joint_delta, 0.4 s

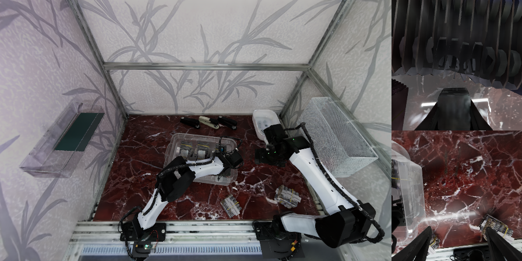R joints 13 75 72 -71 7 21, 262 -260 187, 30 -4 -95, -14 -99 0, 80. L joints -58 125 91 -41 -21 -51, 300 -65 19, 43 -3 -90, -8 -100 0, 37. Camera -120 76 883, 63 -1 -77, -1 -100 1

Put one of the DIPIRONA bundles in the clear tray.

R498473496465551647500 L512443576360512536487
